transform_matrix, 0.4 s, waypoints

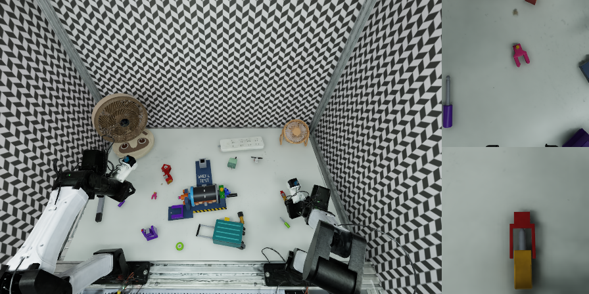R 267 -346 34, 61 20 -77, 30 -95 0, 28. L 245 292 186, 39 -17 -91, -41 -91 -1, 26. Camera -114 -60 871, 64 1 -77, 1 -100 -1
right matrix: 0.736 0.301 0.607 0.267 0.229 -0.954 0.196 -0.346 0.638 -0.005 -0.770 0.034; gripper: 0.028
left matrix: 0.824 -0.415 0.386 0.245 -0.379 -0.910 -0.169 0.292 0.421 -0.007 -0.907 0.186; gripper: 0.026

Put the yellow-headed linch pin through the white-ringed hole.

right matrix: 0.733 0.293 0.613 0.282 0.219 -0.956 0.195 -0.342 0.644 -0.009 -0.765 0.015
left matrix: 0.825 -0.414 0.385 0.245 -0.379 -0.910 -0.168 0.292 0.420 -0.008 -0.907 0.186; gripper: 0.025
